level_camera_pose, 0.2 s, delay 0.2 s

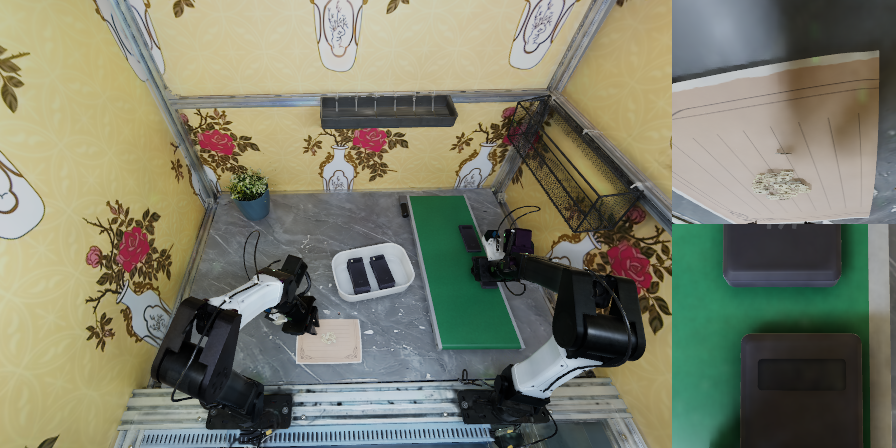R 449 823 489, 0 88 48, 100 0 0, 61. L -75 823 310, 41 91 -12, 26 1 97, 19. Camera 871, -1 77 64, 100 2 0
R612706372500588548600500500061 L481706327541591488526501597019

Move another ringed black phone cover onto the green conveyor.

R606690372499587549600500501062 L481706327541591488526501597020
